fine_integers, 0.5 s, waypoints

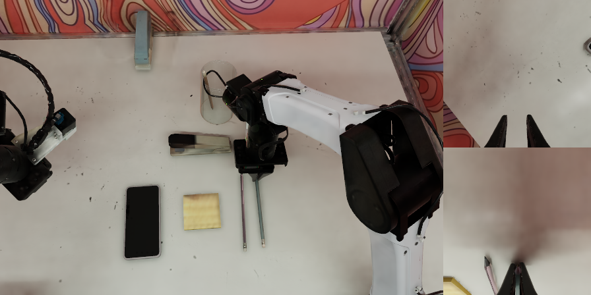R 303 -108 15, -19 -2 -98, 3 -100 1, 5. L 281 304 132, 42 0 -91, -66 -69 -30, 21. Camera 0 5 723, 47 -5 -88, -3 -100 4
30263,-10820,1511,31128,405,-3052,532,28098,30382,13217,-26818,11472,-5926,2066

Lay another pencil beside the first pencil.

29791,-10871,1289,31177,630,-3227,2112,28057,30380,13181,-26795,11509,-5926,2142
